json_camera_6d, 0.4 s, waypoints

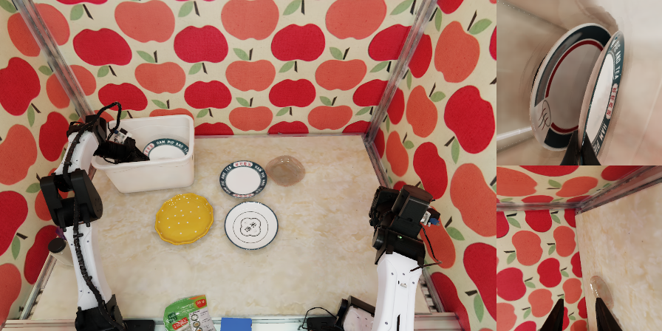R 361 79 763, 21 -36 91, -10 92 39, 32. L -368 -24 1008, 63 21 74, 66 -65 -38, 5. Camera 858, -1 -64 -76
{"right": {"position": [0.361, 0.079, 0.763], "rotation": [0.972, 0.172, -0.161, -0.098, 0.915, 0.391], "gripper": 0.032}, "left": {"position": [-0.368, -0.024, 1.008], "rotation": [-0.400, -0.733, 0.550, 0.663, -0.645, -0.379], "gripper": 0.005}}

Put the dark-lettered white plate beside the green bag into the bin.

{"right": {"position": [0.360, 0.079, 0.763], "rotation": [0.972, 0.172, -0.161, -0.098, 0.916, 0.389], "gripper": 0.033}, "left": {"position": [-0.368, -0.021, 1.013], "rotation": [-0.399, -0.730, 0.555, 0.663, -0.648, -0.375], "gripper": 0.017}}
